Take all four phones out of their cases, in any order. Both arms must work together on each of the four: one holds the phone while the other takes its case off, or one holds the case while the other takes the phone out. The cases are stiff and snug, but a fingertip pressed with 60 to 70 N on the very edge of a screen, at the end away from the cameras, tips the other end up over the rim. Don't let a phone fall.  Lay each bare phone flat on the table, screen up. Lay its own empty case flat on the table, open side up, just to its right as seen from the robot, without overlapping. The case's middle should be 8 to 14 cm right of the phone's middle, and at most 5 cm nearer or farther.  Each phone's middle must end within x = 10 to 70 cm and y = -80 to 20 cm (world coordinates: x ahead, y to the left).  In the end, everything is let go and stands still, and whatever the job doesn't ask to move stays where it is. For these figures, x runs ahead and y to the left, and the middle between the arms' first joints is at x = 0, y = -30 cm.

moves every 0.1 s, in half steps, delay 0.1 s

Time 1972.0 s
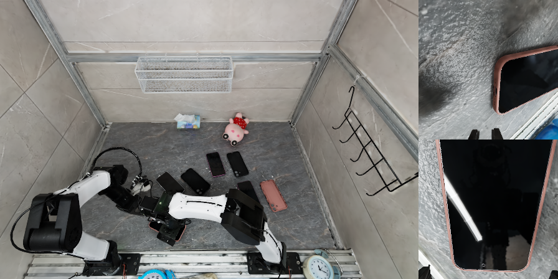C550 R469711309499600499542501591087 L431708323547585476578447467012

R498546501499500494500
R498542501
R500538500
R503538498498500492500
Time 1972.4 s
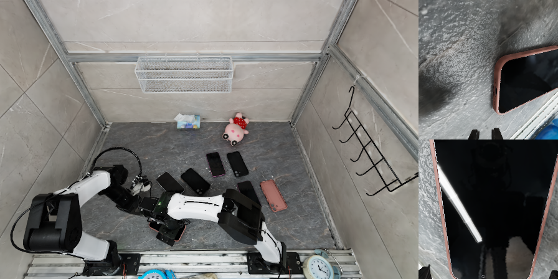C550 R468712309499600500542501591087 L431708323547585476578447467012

R508538498498500492500
R508536498498500492500
R508536498498500492500
R510536497497500490500
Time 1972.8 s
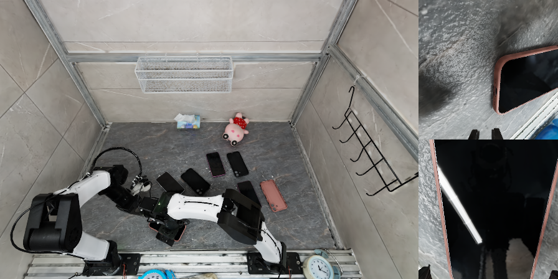C550 R467713309498600500542501591087 L431708323547585476578447467012

R510532497498500492500
R510522497499500494500
R506508499
hold
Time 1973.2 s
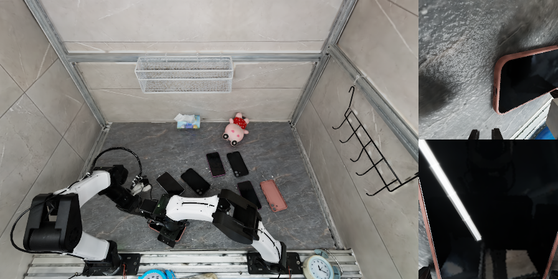C550 R468717309502600499542500591087 L431708323547585476578447467012

hold
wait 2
R500498500500500500474
R500498500500500500474
R500500500500500500486
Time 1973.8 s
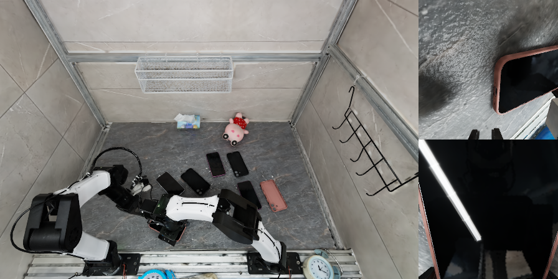C550 R468717309502600499542500591075 L431708323547585476578447467012

R499500498500500500489
R499498498500500500489
R499498498500500500489
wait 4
R503490501 L523498507492486507540
R508480502 L547494517484474512540
